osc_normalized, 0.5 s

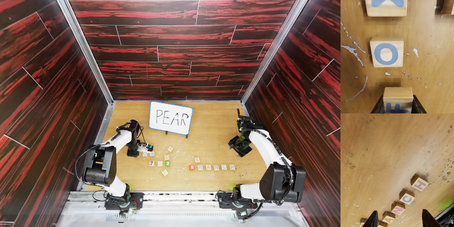R 228 -322 115, -1 0 -100, -84 -55 1, 51. L 250 277 35, -3 2 -100, -100 -1 3, 29. Camera -112 55 891, 63 0 -78, 0 -100 0

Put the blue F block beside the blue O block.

[0.000, 0.000, 0.000, 0.000, 0.000, 0.000, -0.10, 0.002, 0.000, -0.079, 0.006, 0.005, 0.007, 1.00]
